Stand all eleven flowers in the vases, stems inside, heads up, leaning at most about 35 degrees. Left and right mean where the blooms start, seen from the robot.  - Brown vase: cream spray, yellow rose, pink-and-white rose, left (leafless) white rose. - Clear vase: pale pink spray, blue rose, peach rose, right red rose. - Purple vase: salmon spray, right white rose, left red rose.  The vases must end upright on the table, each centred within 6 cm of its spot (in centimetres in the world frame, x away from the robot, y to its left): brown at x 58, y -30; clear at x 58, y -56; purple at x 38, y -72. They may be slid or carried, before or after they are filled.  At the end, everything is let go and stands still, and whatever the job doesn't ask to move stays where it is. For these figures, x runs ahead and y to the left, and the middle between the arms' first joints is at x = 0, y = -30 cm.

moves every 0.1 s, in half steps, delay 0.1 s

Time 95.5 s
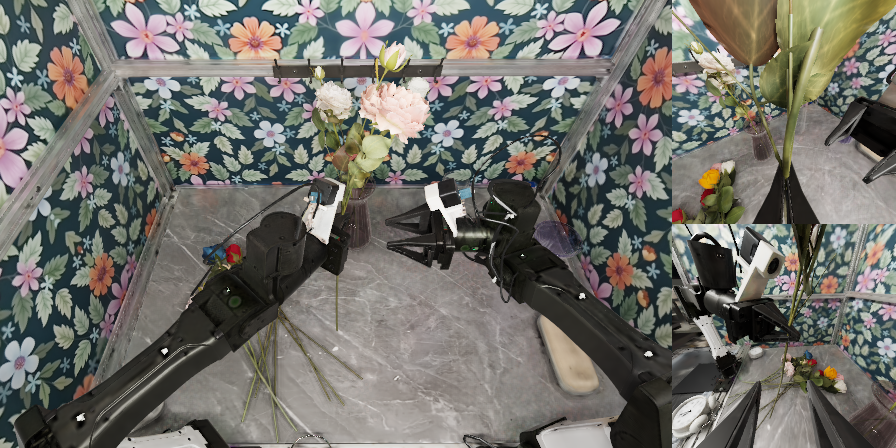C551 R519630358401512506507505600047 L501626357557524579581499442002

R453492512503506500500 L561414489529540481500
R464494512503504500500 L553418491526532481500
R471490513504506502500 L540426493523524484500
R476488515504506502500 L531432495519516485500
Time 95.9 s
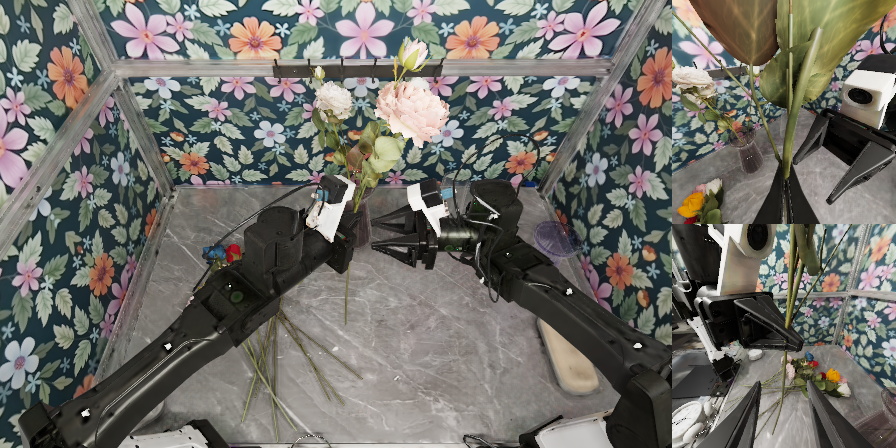C551 R513631359401513506507505600047 L506623356567520572573500432002

R474486511506504503500 L524436499517512486500
R476486509506504503500 L521442502517510486500
R477484511506504503500 L521446502516508488500
R477482508506504503500 L520448503514508486500
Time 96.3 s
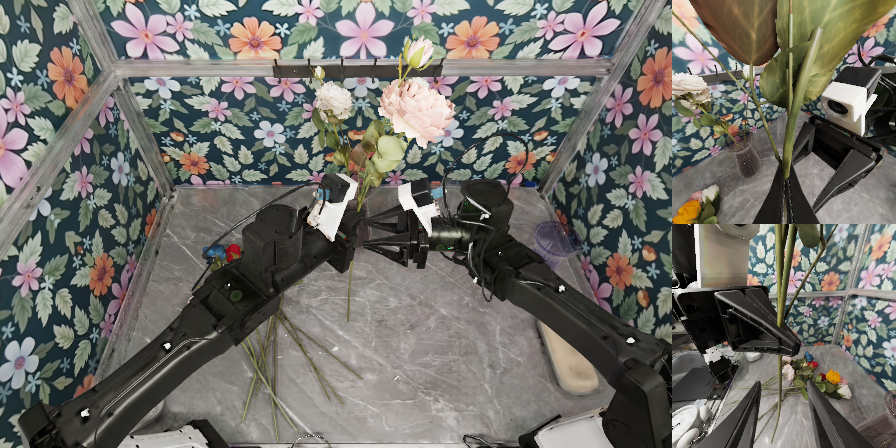C551 R510632359401513507507506600047 L507621356569518571572501430002

R477482508507504504500 L517450503514506486500
R481484507506504503500 L511460500512504489500
R488484508506502503500 L507472499509502492500
R491484508506502503500 L504484499504502496500
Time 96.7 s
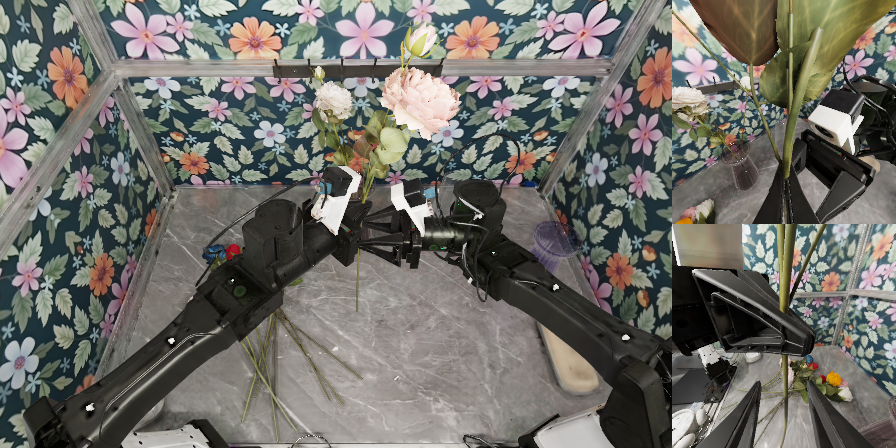C551 R508632359401513507508505600047 L509616356571512570570501429002

R494484508506502503500 L501494499
R494484506506502503500
R494484506506502503500 L500504500
R496486504 L500506500
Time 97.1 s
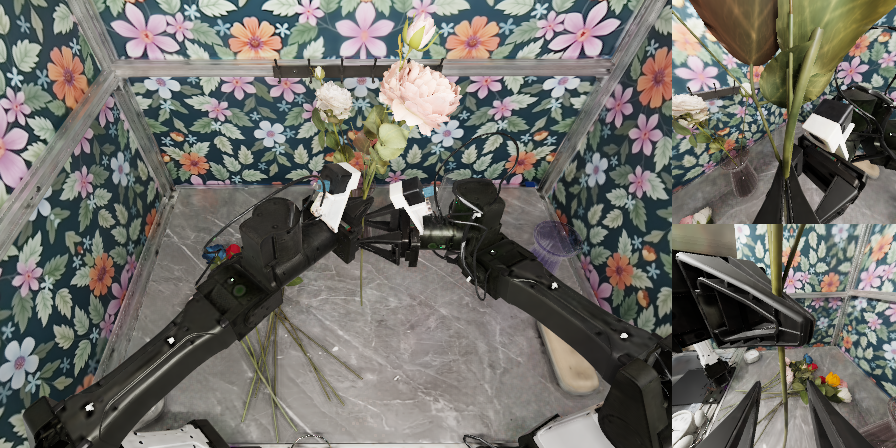C551 R507631360401513507508505600047 L509614356572509569569501428002

R497492503 L500506500
R499496501 L500506500
L500506500
L500506500
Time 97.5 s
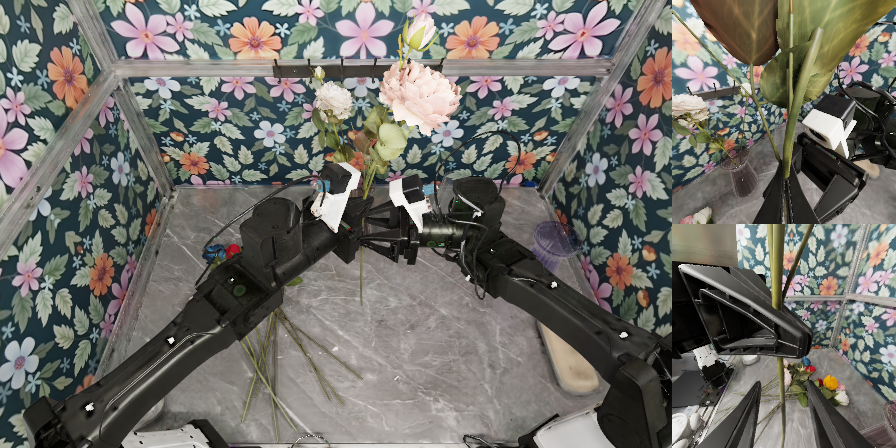C551 R507630360401512508509503600047 L509614356572509569569501428002

L500506500
L500504500
L500504500
L500504500
L499504501
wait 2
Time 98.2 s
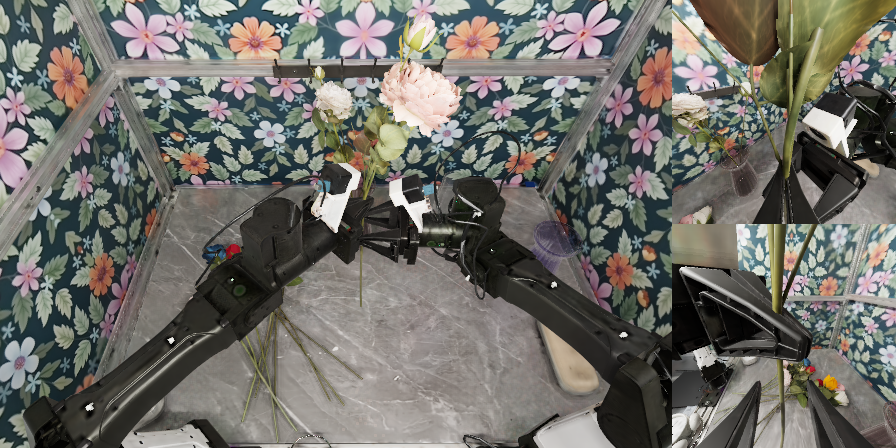C551 R507629360401512508509503600047 L509615356572510569569501428002

hold
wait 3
R500500500500500500494
R500500500500500500494
R500500500500500500489
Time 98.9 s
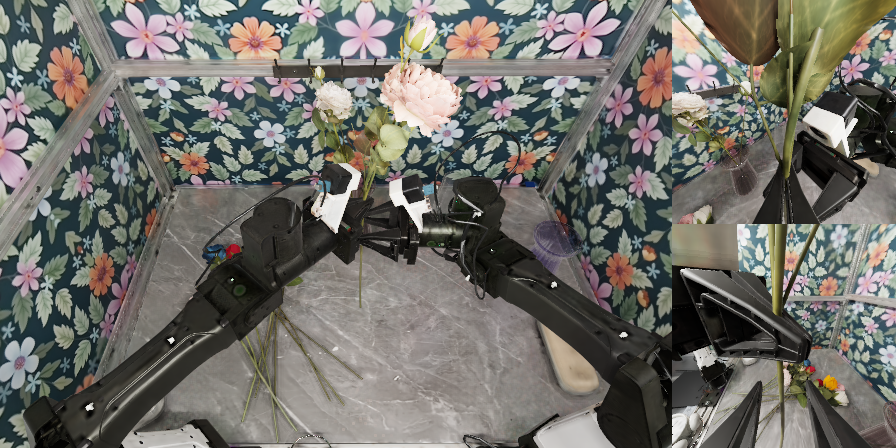C551 R507629360401512508509502600043 L509615356572510569569501428002

R500500500500500500489
R500500500500500500489
R500500500500500500489
R500500500500500500489
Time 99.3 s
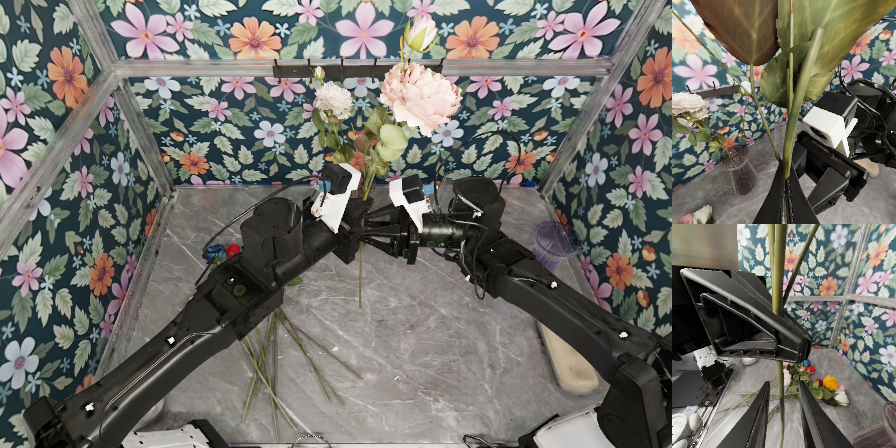C551 R507629360401512508509502600027 L509615356572510569569501428002

R500500500500500500489
R500500500500500500490
R500500500500500500491
R500500500500500500493
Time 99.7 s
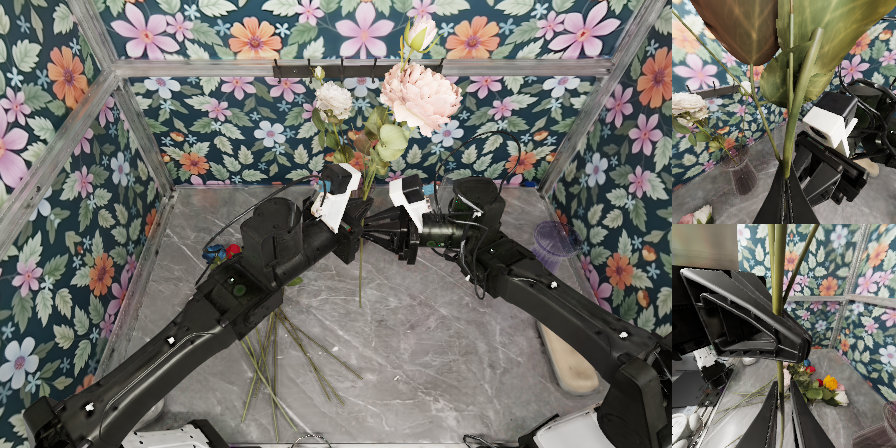C551 R507629360401512508509502600010 L509615356572510569569501428002

R500500500500500500495
hold
hold
hold
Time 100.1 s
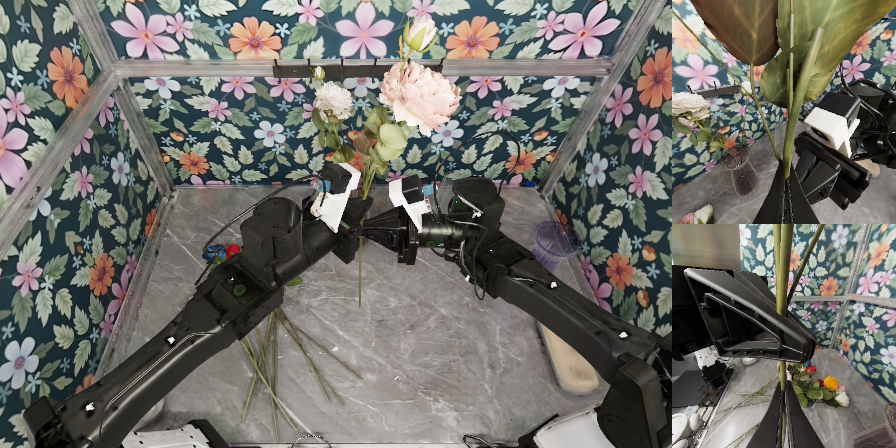C551 R507629360401512508508502600003 L509615356571510569570501428002

hold
R501500501500502500504
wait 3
L501500499501500499528
L501500499501500499528
L501500499501500499518
hold
hold
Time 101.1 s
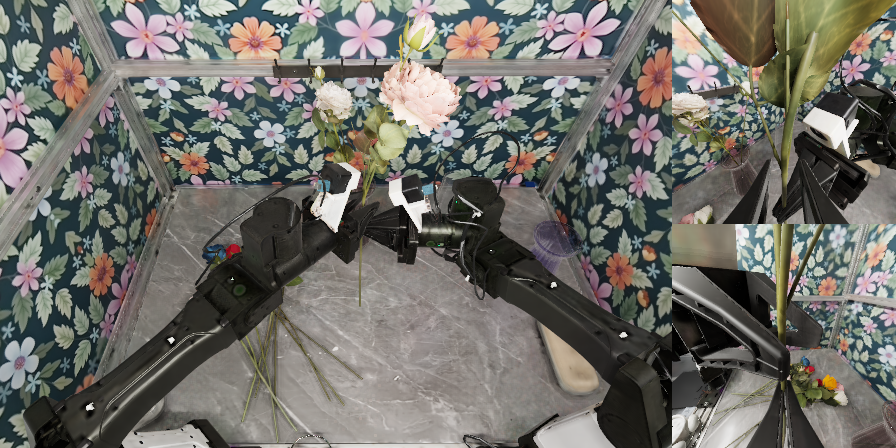C551 R507629361401512509510502600003 L509615356571510569570501428029

hold
L500504500
L500506500
R517478512 L482508484
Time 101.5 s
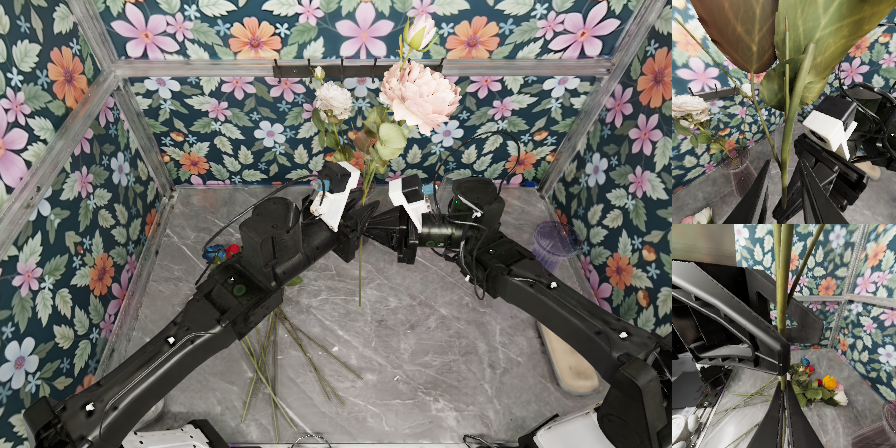C551 R507629361401512509510502600003 L509614356571509570570501428029

R533458526 L465508469
R533452529 L461506465
R542452527499504499500 L453504456496498501500
R545466521493506496500 L450518456490496504500
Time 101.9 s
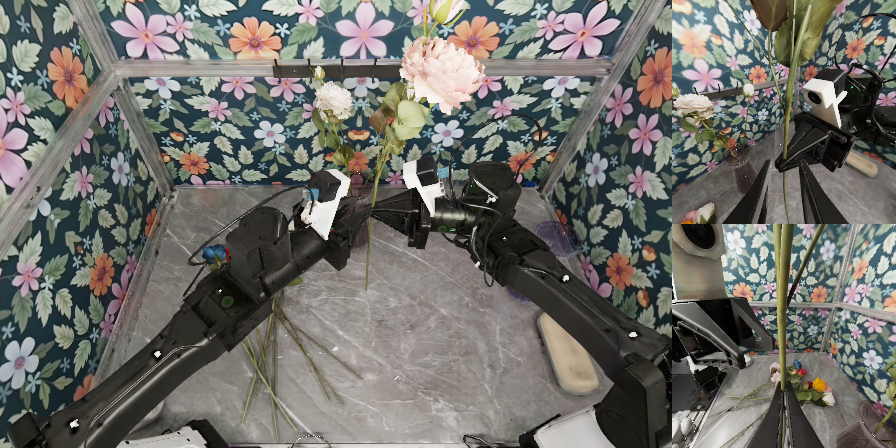C551 R513620366401509514514498599003 L504612351571505570570501428029

R538482514490506496500 L458534468486496508500
R549474508493518496500 L455558479474490511500
R559470499496528496500 L452578487463482513500
R574456493500538497500 L446600496450474514500
